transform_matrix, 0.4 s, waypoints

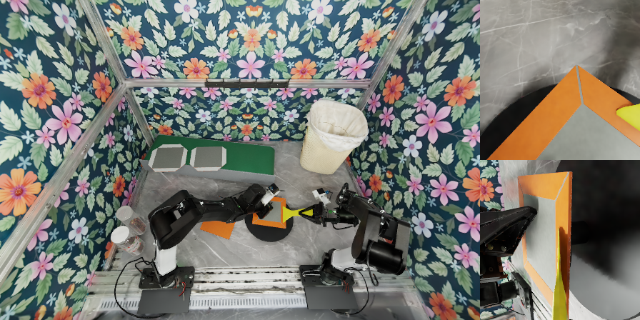R 208 -232 114, 26 85 -45, -6 -45 -89, 7. L 271 -108 89, 41 -68 -61, -86 -51 0, 0. Camera -146 42 898, 64 -2 -77, -2 -100 1
right matrix: 0.963 -0.064 0.262 0.208 -0.262 -0.451 0.853 -0.232 0.063 -0.890 -0.452 0.114; gripper: 0.007
left matrix: 0.310 -0.859 0.407 0.271 -0.524 -0.512 -0.681 -0.108 0.793 -0.002 -0.609 0.089; gripper: 0.000

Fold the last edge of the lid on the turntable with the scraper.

right matrix: 0.974 -0.096 0.206 0.145 -0.227 -0.464 0.856 -0.221 0.013 -0.881 -0.473 0.110; gripper: 0.000
left matrix: 0.326 -0.857 0.399 0.267 -0.539 -0.515 -0.666 -0.106 0.776 0.002 -0.630 0.078
